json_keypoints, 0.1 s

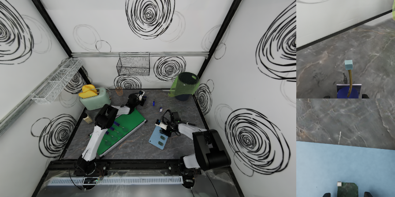R 251 -185 25, 19 50 -84, 92 -39 -3, 36. L 586 -36 49, 75 -59 -29, -61 -79 0, 35. Camera -55 -71 801, 64 0 -77, 0 -100 0
{"right": {"points": [228.3, -245.9, 126.5, 225.3, -174.4, 26.1, 277.2, -196.5, 24.6]}, "left": {"points": [495.1, 34.9, 84.3, 568.7, -57.4, 49.4, 602.5, -14.0, 49.3]}}

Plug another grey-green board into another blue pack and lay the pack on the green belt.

{"right": {"points": [224.4, -249.3, 117.5, 222.0, -180.6, 15.1, 274.2, -204.0, 14.1]}, "left": {"points": [498.0, 32.6, 80.4, 571.1, -59.9, 44.6, 605.4, -15.9, 44.3]}}
